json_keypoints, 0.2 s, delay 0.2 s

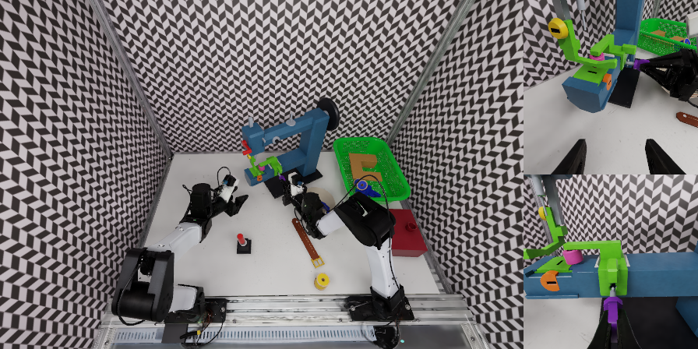R 447 -15 132, 89 46 0, 46 -89 0, 7. L 365 162 171, 69 -64 -34, -68 -73 -1, 53. Camera -120 72 884, 63 1 -78, -1 -100 -2
{"right": {"points": [340.0, -69.6, 131.5, 440.6, -2.9, 131.6, 453.0, -27.0, 131.5]}, "left": {"points": [282.1, 238.7, 212.0, 340.2, 135.7, 170.4, 389.6, 188.9, 171.2]}}

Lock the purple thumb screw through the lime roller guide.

{"right": {"points": [344.3, -67.3, 130.6, 446.5, -3.7, 130.9, 455.6, -21.5, 130.7]}, "left": {"points": [282.1, 238.8, 212.1, 340.2, 135.9, 170.2, 389.6, 189.2, 171.0]}}
